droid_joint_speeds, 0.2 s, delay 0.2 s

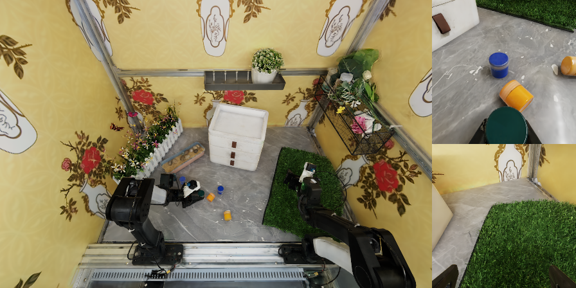R joints 4 64 9 34 16 12, 319 -331 114, 92 -21 -34, -25 -96 -9, 93. L joints -4 97 23 14 61 56, 250 144 38, 20 -89 -42, -98 -22 0, 32. Camera -129 59 875, 65 1 -76, 0 -100 -1

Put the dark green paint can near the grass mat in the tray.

[0.00, 0.00, 0.00, 0.00, 0.00, 0.00, 0.00, -0.51, -0.49, 0.57, -0.29, -0.69, -0.87, 1.00]
